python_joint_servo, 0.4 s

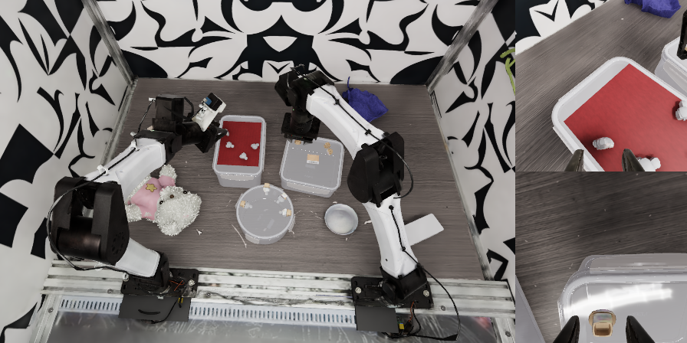R joints 32 137 133 -81 6 43, 415 -62 95, 11 -4 -99, -20 -98 2, 33. L joints -6 88 56 -8 28 27, 404 171 153, 58 -56 -59, -71 -70 -3, 29. Camera -99 29 843, 47 3 -88, 5 -100 -1
right.servo_j([0.562, 2.395, 2.314, -1.421, 0.103, 0.756])
right.gripper.move(0.033)
left.servo_j([-0.109, 1.542, 0.982, -0.146, 0.493, 0.473])
left.gripper.move(0.029)

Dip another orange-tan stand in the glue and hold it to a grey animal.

right.gripper.move(0.000)
left.servo_j([-0.107, 1.545, 0.982, -0.146, 0.494, 0.472])
left.gripper.move(0.033)
